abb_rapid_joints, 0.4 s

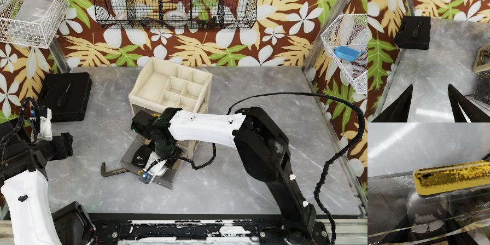R joints 60 125 98 -55 2 -91, 227 85 37, 9 11 -99, 50 86 14, 55. L joints 34 40 35 -38 20 18, 230 388 164, 75 10 -65, 12 -99 0, 67. Camera -149 17 761, 60 0 -80, 0 -100 0
T_ROB_R: MoveAbsJ [59.5,124.7,98.0,-54.9,1.6,-90.7], vmax, fine, tool0;
T_ROB_R: g_MoveTo 54.7;
T_ROB_L: MoveAbsJ [33.6,40.1,34.7,-37.9,19.7,17.6], vmax, fine, tool0;
T_ROB_L: g_MoveTo 67.1;

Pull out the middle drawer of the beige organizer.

T_ROB_R: MoveAbsJ [59.4,124.0,102.1,-59.9,1.5,-90.9], vmax, fine, tool0;
T_ROB_R: g_MoveTo 13.6;
T_ROB_L: MoveAbsJ [30.9,39.7,34.5,-37.7,18.4,16.5], vmax, fine, tool0;
T_ROB_L: g_MoveTo 68.3;
